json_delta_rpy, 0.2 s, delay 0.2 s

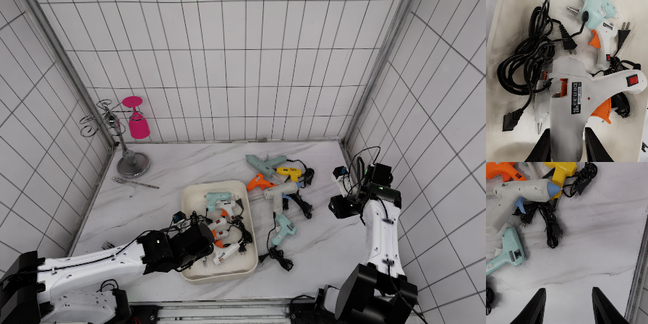R 286 -375 172, 47 13 -87, 26 -96 0, 47. L 184 67 109, 49 -23 -84, 30 -86 41, 34. Camera -134 -61 891, 65 0 -76, -1 -100 -1

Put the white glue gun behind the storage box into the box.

{"right": {"grip": 0.51}, "left": {"position": {"x": -2.3, "y": 1.8, "z": -6.1}, "rotation": {"roll": -0.5, "pitch": 0.1, "yaw": -0.6}, "grip": 0.00}}
